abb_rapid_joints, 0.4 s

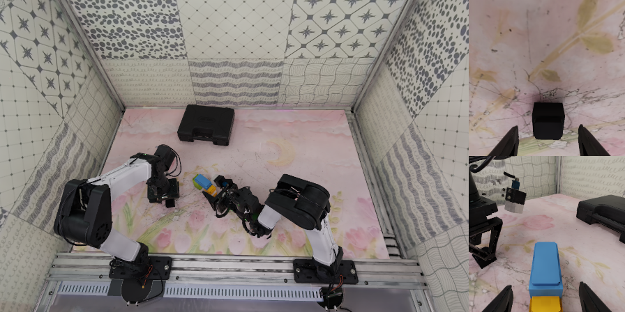R joints 57 116 34 72 5 1, 266 81 74, 61 77 -18, 78 -62 -1, 65. L joints -14 87 52 -54 -2 -26, 234 246 38, -1 0 -100, 21 -98 0, 58. Camera -160 -33 898, 57 3 -82, 2 -100 -2
T_ROB_R: MoveAbsJ [57.3,116.0,34.5,71.9,5.1,0.5], vmax, fine, tool0;
T_ROB_R: g_MoveTo 65.4;
T_ROB_L: MoveAbsJ [-14.3,87.5,51.5,-53.8,-1.6,-26.3], vmax, fine, tool0;
T_ROB_L: g_MoveTo 58.4;

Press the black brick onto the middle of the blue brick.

T_ROB_R: MoveAbsJ [56.8,117.6,36.9,70.4,4.6,0.2], vmax, fine, tool0;
T_ROB_R: g_MoveTo 66.1;
T_ROB_L: MoveAbsJ [-14.5,89.3,48.4,-49.6,-1.8,-26.1], vmax, fine, tool0;
T_ROB_L: g_MoveTo 57.6;
